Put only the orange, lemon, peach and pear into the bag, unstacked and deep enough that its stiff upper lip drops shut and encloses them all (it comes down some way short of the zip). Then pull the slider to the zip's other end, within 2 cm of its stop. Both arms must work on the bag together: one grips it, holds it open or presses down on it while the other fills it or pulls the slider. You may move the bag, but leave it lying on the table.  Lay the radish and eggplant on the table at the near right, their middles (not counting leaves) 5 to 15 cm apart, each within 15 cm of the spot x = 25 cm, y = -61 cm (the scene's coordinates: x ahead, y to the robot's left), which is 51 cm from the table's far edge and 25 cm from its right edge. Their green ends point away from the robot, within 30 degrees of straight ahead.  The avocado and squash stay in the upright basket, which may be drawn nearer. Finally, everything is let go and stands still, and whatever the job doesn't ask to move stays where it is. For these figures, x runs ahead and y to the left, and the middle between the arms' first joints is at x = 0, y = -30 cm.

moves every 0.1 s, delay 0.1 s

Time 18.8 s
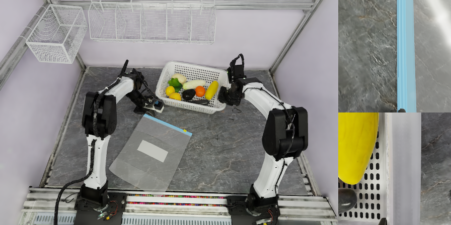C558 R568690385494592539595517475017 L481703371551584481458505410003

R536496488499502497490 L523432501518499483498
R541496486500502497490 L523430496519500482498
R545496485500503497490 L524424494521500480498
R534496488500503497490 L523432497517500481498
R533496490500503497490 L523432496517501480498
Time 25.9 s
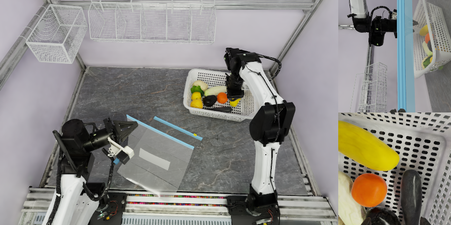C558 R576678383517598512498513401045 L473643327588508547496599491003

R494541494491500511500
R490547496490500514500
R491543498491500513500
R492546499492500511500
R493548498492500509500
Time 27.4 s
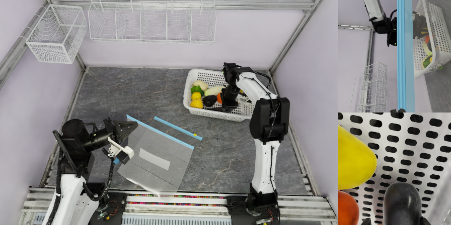C558 R572700380502600503499503400045 L473643327588508547496599491003

R500527496495502502500
R500524498496502502500
R500523498496502502500
R500522498496502502500
R500521498496502502500
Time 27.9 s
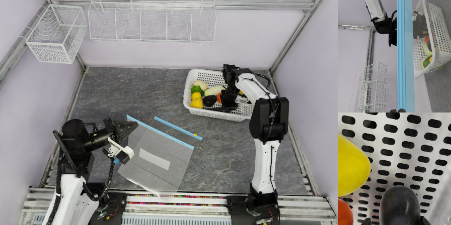C558 R572702380502600501499501400045 L473643327588508547496599491003

R500519498496501502500
R500512497497501502500
R500503498
hold
hold
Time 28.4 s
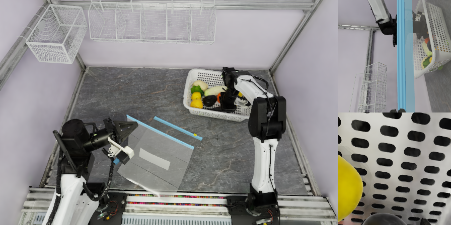C558 R572707380500600499499499400045 L473643327588508547496599491003

hold
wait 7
R500491498
R500482498
R500467498
R500451499
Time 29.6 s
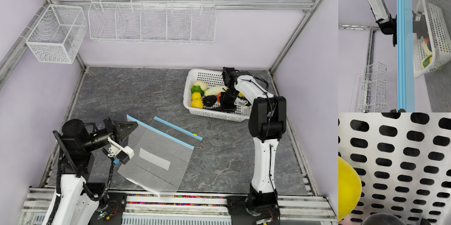C558 R572706379499600498498498400045 L473643327588508547496599491003

R499438503501496500500
R499434501501491499500
R499446496499483499500
R500461491497477498500
R501480489496466497500
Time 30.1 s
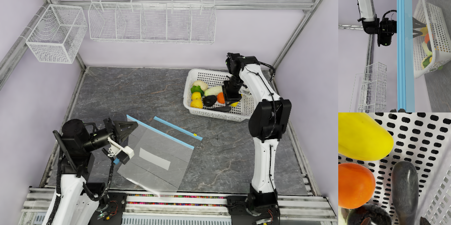C558 R571687382498600502506503400045 L473643327588508547496599491003

R501491491496457497500
R501494494498445498500
R501493499500436499500
R500492501501427499500
R500492502502421500500
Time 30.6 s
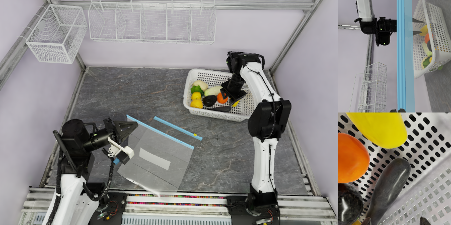C558 R572685379499600497558498418045 L473643327588508547496599491003

R500492503502418500500
R500492504502416500500
R499492504503415500500
R499491504503415500500
R500491504503417500500
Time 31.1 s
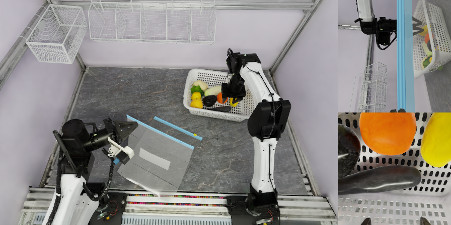C558 R572685379500600496600500500045 L473643327588508547496599491003

R500491504503419500500
R500491504503426500500
R500491504503433500500
R499492504505448503500
R499493504507460507500
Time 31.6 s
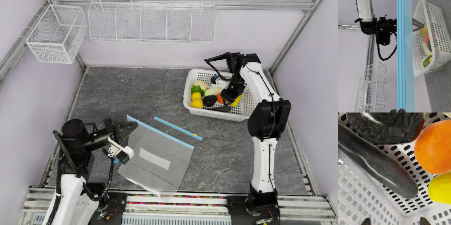C558 R573685379500600496564503577045 L473643327588508547496599491003

R497493504508469511500
R496485506511474514500
R494476510514476516500
R492473510515476517500
R490476509513476518505
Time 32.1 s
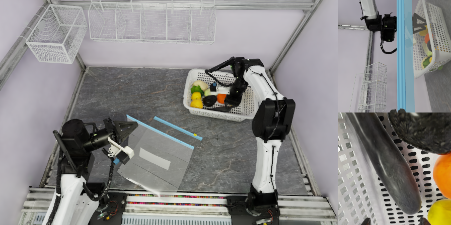C558 R574690378491599495537508593045 L473643327588508547496599491003

R490479507512477518505
R490481506511477517500
R490481505510477517500
R490480505510477517500
R490482504510477518500
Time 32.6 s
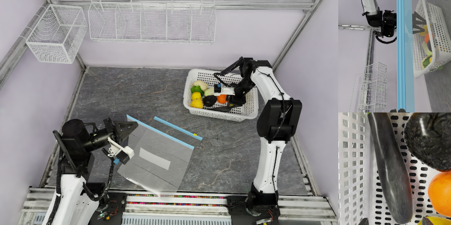C558 R573690379473596499512504599049 L473643327588508547496599491003

R491484503507483514500
R491488501505489509500
R491490501503493506500
R492490501502496504500
R494490501501497504500
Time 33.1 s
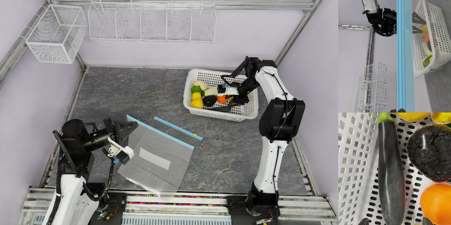C558 R573688380461592501495497600049 L473643327588508547496599491003

R494490501501498503500
R495492500501499503500
R496495499
R498497499
R500497499
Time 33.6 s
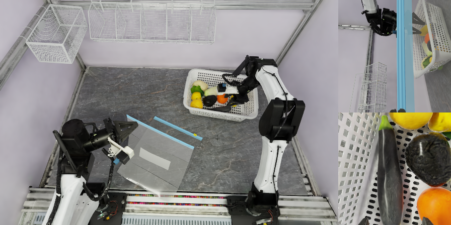C558 R571686380458591501493496600049 L473643327588508547496599491003

R500497500
R500497501
R500498501
R501498501
R501498501
R501498501
R500498501
R500498501
R500498501
R496512500498500502500
R491526500496500505500
R491527500496500505500
R489537498494500505500
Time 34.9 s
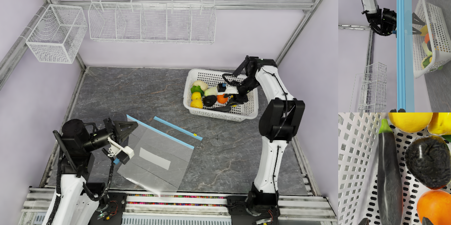C558 R570687380456590500493496600049 L473643327588508547496599491003

R488540498494499504500
R488541498494499504500
R489535498495499503500
R490531498497500503500
R491527498498500502500
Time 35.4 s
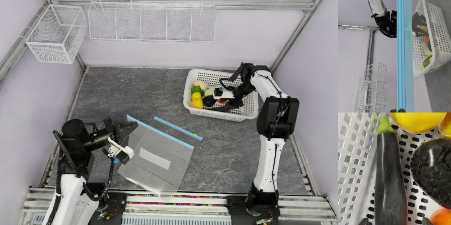C558 R568696380453588497493500600049 L473643327588508547496599491003

R492526497
R492523498
R493522498
R493521498497501501500
R493522497497501501500
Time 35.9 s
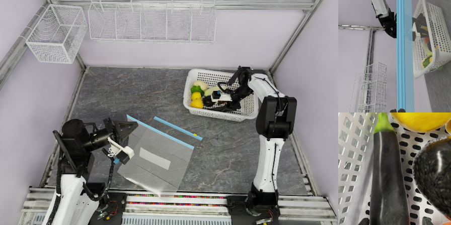C558 R566701380452588498492498600049 L473643327588508547496599491003

R493523495496500501500
R494522495496500500500
R495519496496500500500
R496517495496500500500
R497517495496501500500
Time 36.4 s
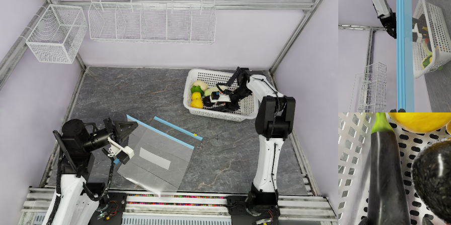C558 R565702381452587498492498600049 L473643327588508547496599491003

R497517495496501500500
R497517494496501500500
R497514495496500500500
R497509497
R498503499
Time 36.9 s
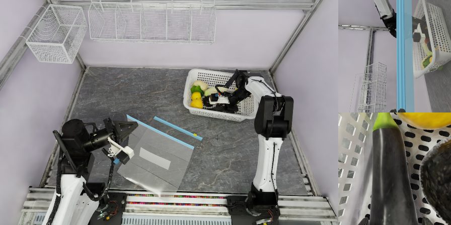C558 R565706380452587496493501600049 L473643327588508547496599491003

hold
hold
R500501500500500500495
R500501500500500500495
R500501500500500500490
R500500499499500500490
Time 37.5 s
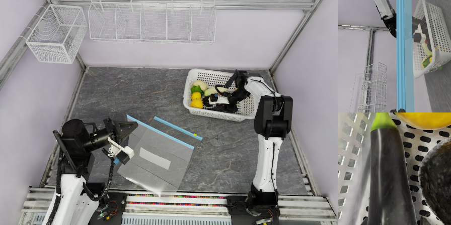C558 R565706380451587496493501600044 L473643327588508547496599491003

R500501498499500500490
R501500498499500500490
R501500498499500500490
R501500498499500500490
R501500498499500500505
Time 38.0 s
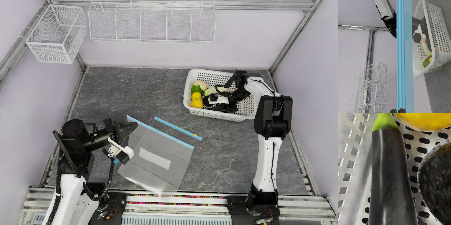C558 R564706380451587496493500600036 L473643327588508547496599491003

R501500498
R501500498
R504488499
R507475499
R508456501500506500500
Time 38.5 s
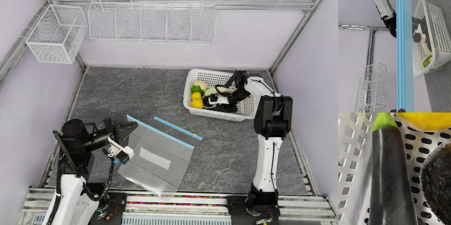C558 R564706379451587494493502600036 L473643327588508547496599491003

R508439504502512500500
R507427504503519499500
R507413506505524499500
R505426508507519499500
R505427507506520499500
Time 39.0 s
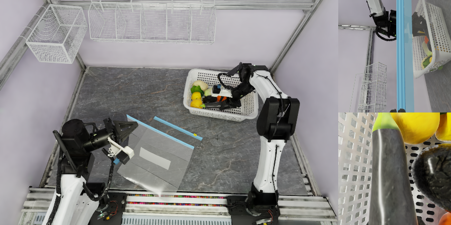C558 R565690379451587498508506600036 L473643327588508547496599491003

R505432504504523499500
R507432497504526499500
R508428491505528499500
R511434480507529498500
R512447470506529498500
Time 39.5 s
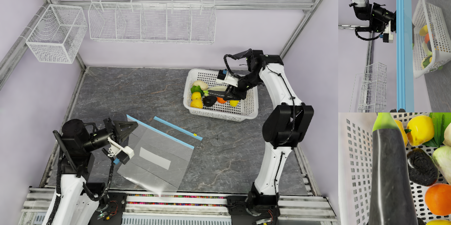C558 R566670377453587511534507594036 L473643327588508547496599491003

R511466477506522498500
R511474482508520498500
R511481482509520498500
R511484477509519498500
R512478475511520498500
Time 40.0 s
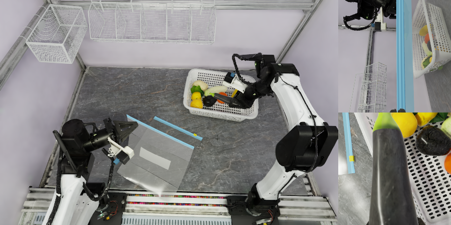C558 R568664361459589517558511581036 L473643327588508547496599491003

R511476476513520498500
R511480477513519498500
R512488477512521498500
R512494478511523498500
R511496486511520498500
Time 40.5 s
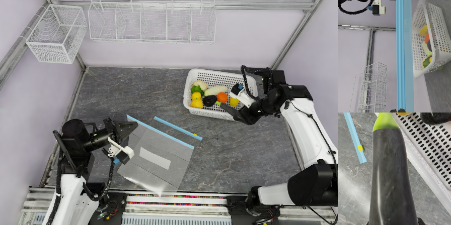C558 R570662345465590526573509568036 L473643327588508547496599491003

R511502491512521498500
R511509494512522498500
R510509498512519498500
R510511503513520498500
R510513507514521498500
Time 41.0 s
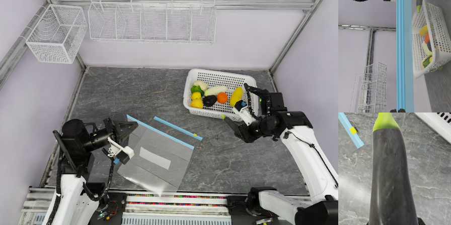C558 R572671331475592531587507548036 L473643327588508547496599491003

R509517506513520498500
R510517507514521498500
R510517509515522498500
R509511512515519499500
R509512512515519499500
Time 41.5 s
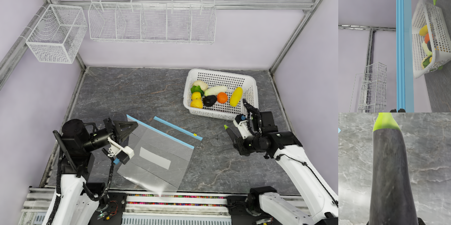C558 R574686323486593534596504529036 L473643327588508547496599491003

R508514513516520499500
R506510513516517500500
R507510513515516500500
R507506517516514500500
R505504517516512500500
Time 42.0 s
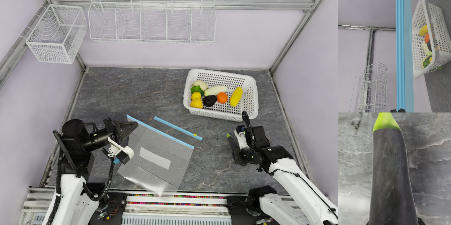C558 R575698317494593536599502513036 L473643327588508547496599491003

R503503518515508501500
R502500521516506501500
R502499522515504501500
R501496522515504501500
R500493524515503501500
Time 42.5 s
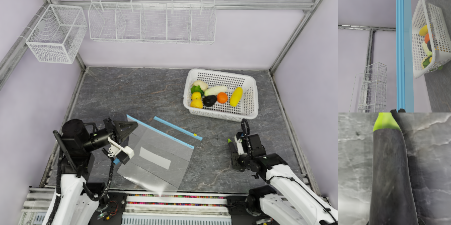C558 R577706315497593537600501507036 L473643327588508547496599491003

R500493524514503501500
R501495523513502500500
R501495522513502500500
R501497521512502500500
R501497520512502500500
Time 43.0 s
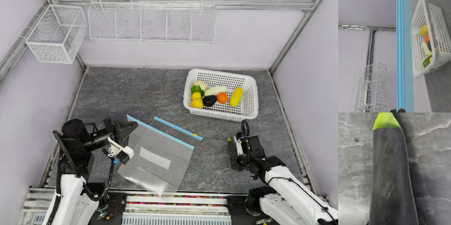C558 R576708316496591541600501506036 L473643327588508547496599491003

R501495519511502500500
R500500500500500500500
R500500500
hold
hold
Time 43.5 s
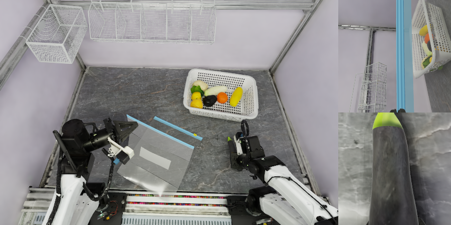C558 R576708317496591541600501506036 L473643327588508547496599491003

hold
hold
hold
hold
hold
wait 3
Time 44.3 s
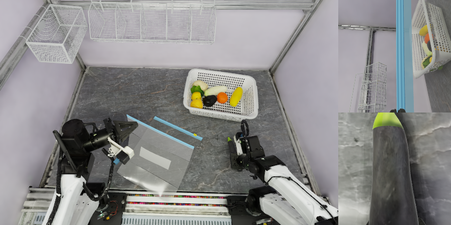C558 R576708316496592540600501506036 L473643327588508547496599491003

hold
hold
R500500501501500500516
R500500501501500500516
R501500501501500500511
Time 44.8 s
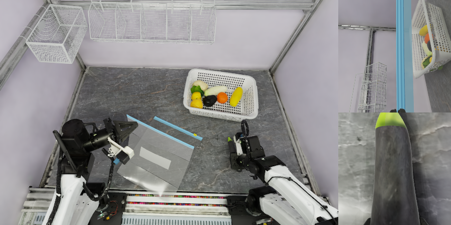C558 R576708316495592540600503507046 L473643327588508547496599491003

R502501502
R502501502
R502501501
R502487499
R503473497
R503453498502496497500
R501434504504491497500
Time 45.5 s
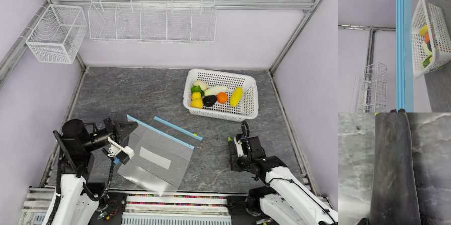C558 R576706313495593537600502507051 L473643327588508547496599491003

R498426525506487496505
R497431538505485496505
R496440547504483496507
R493443553505482496505
R490443560508480497507
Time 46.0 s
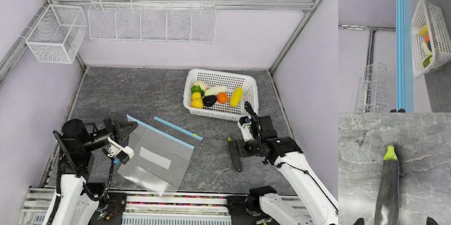C558 R577683324496593537598496520058 L473643327588508547496599491003

R489443565510479498505
R490455563509481498507
R491467557509482498505
R490475552508483499500
R492478540508487500500
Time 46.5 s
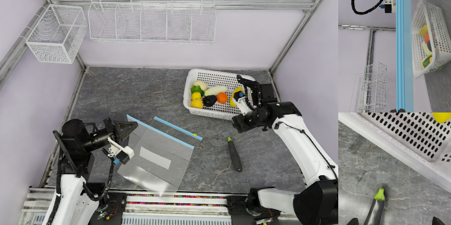C558 R576672345493593537591491540067 L473643327588508547496599491003

R492479543509489501500
R492481547510489501500
R492483556510488500500
R493483548510490501500
R492483549511490501508
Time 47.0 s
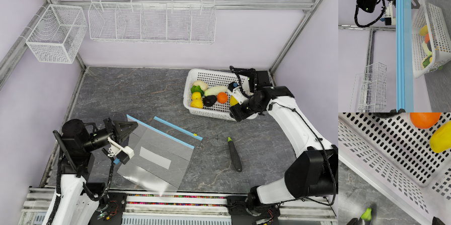C558 R575672358491593535585490551067 L473643327588508547496599491003

R492482551512489501508
R491482560512488501500
R492484550511490501500
R493491547511490501500
R493495543511489501500
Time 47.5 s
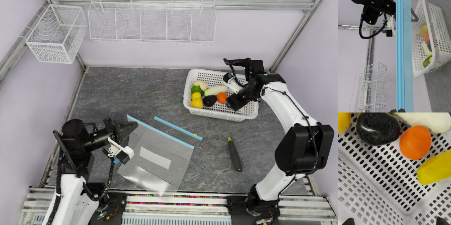C558 R575674372489593535580487559074 L473643327588508547496599491003

R493497547512489501500
R493497545512489501500
R493495539512491501500
R494492533512492502500
R495490530512493502500
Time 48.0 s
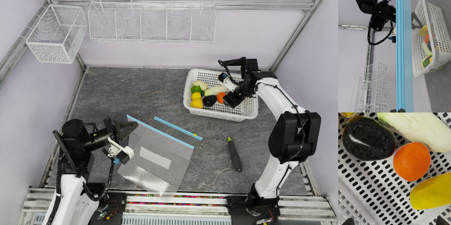C558 R574681381487593534572486568074 L473643327588508547496599491003

R495490528511494502500
R495490526511495502500
R495490525510496503500
R495489525510496503500
R495491524509496503500
